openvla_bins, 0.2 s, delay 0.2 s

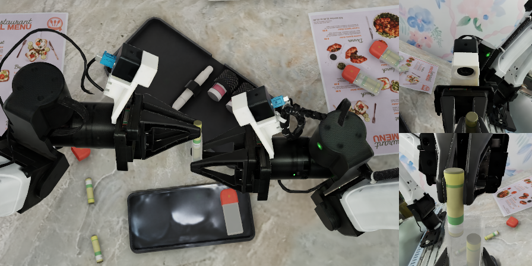R 2 36 714, -100 1 -1, -2 -69 73, 25. L -13 -5 667, 100 4 2, -1 67 -74, 9. Camera 850, 0 -36 -93

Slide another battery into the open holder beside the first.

126 131 128 129 127 126 0 126 130 132 127 127 125 0
